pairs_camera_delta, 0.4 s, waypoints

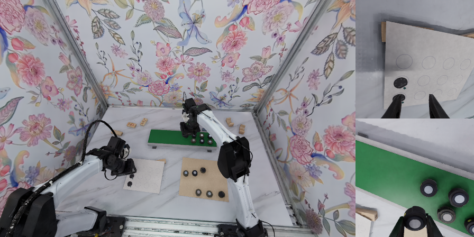R 45 88 848, -24 51 83, 95 -6 31, 28. L -237 269 752, 28 52 80, 96 -23 -19, 37. Camera 809, -1 -65 -76

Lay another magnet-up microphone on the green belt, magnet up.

R: position x=+2 y=+25 z=+20 rotation rx=-2.3 ry=+7.1 rz=-8.5 grip=-6 | L: position x=-12 y=+23 z=+14 rotation rx=-2.9 ry=-10.8 rz=+4.7 grip=-1
